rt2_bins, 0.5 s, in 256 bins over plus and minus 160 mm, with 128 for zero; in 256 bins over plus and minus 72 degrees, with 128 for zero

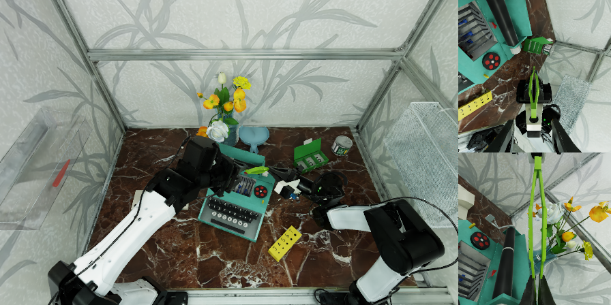R 363 -61 207, 49 86 10, 46 -36 81, 7. L 300 44 288, 47 -68 -56, 47 -35 81, 40. Camera -79 74 873, 61 0 -79, 0 -100 0

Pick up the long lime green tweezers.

0 128 128 126 128 129 128 255 128 128 128 128 128 128 149
